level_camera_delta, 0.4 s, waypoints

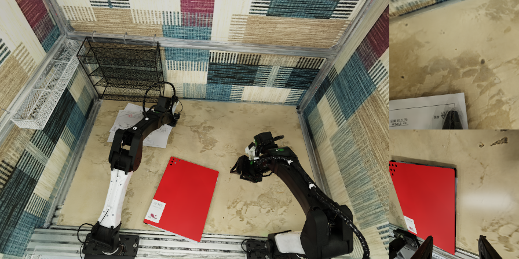R 193 832 363, -47 87 13, 83 49 -26, 47. L -90 949 726, 27 77 58, 91 0 -42, 0. Camera 967, 2 82 57, 100 -3 0

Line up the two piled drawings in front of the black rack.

R500500500500500500501 L499508495498500500500
